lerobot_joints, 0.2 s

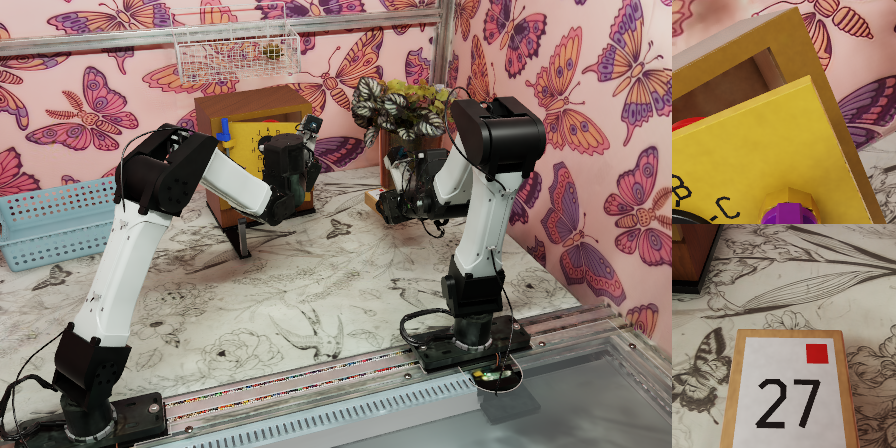R joints -6 83 21 34 -13 -8, 366 -301 96, 88 15 -45, 17 -99 1, 48. L joints -53 126 81 45 -36 25, 441 -115 209, 96 -29 0, -26 -87 -41, 8. Camera -685 148 715, 82 -26 -51, -30 -95 0
{"right_j1.pos": -5.8, "right_j2.pos": 82.8, "right_j3.pos": 21.1, "right_j4.pos": 33.5, "right_j5.pos": -13.3, "right_j6.pos": -8.2, "right_grip.pos": 51, "left_j1.pos": -53.2, "left_j2.pos": 126.4, "left_j3.pos": 80.9, "left_j4.pos": 45.1, "left_j5.pos": -35.8, "left_j6.pos": 24.6, "left_grip.pos": 9}

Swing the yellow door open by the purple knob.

{"right_j1.pos": -5.8, "right_j2.pos": 82.8, "right_j3.pos": 21.1, "right_j4.pos": 33.5, "right_j5.pos": -13.3, "right_j6.pos": -8.2, "right_grip.pos": 4, "left_j1.pos": -50.2, "left_j2.pos": 119.6, "left_j3.pos": 68.3, "left_j4.pos": 51.3, "left_j5.pos": -20.8, "left_j6.pos": 25.5, "left_grip.pos": 0}
